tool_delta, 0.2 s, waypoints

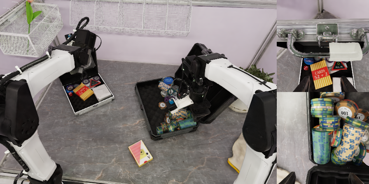R 217 596 415, 1 100 -6, -27 6 96, 75. L -261 506 603, -39 65 65, 86 1 51, 45. Camera 721, 0 75 66, 100 0 0

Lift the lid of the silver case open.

R495498508506499498501 L500500500500500500501
